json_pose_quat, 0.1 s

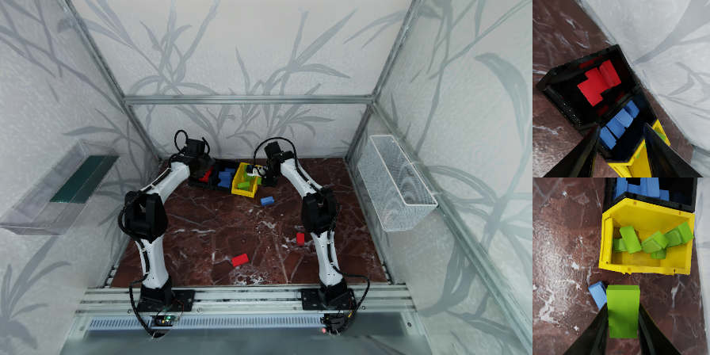R 474 -66 123, 23 37 -90, 97 -16 19, 31. L 553 216 154, 65 -1 -76, 58 -64 50, 56. Camera -119 -69 881, 63 -1 -77, -1 -100 0
{"right": {"position": [0.474, -0.066, 0.123], "rotation": [0.064, -0.729, -0.646, -0.217], "gripper": 0.031}, "left": {"position": [0.553, 0.216, 0.154], "rotation": [0.150, 0.850, 0.395, 0.313], "gripper": 0.056}}

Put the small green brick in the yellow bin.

{"right": {"position": [0.495, 0.004, 0.132], "rotation": [0.111, -0.731, -0.590, -0.323], "gripper": 0.000}, "left": {"position": [0.472, 0.176, 0.158], "rotation": [0.124, 0.923, 0.208, 0.299]}}
